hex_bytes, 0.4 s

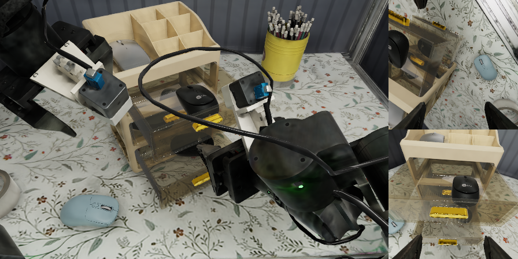R 50 298 279, -47 35 81, 86 -5 51, 72. L -136 231 275, 27 94 21, -56 33 -76, 70. Camera 497, 1 70 71, 100 -1 0

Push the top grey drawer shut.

7FE8007FE80D8087ED2F27DD85F7E68077FD7D8373
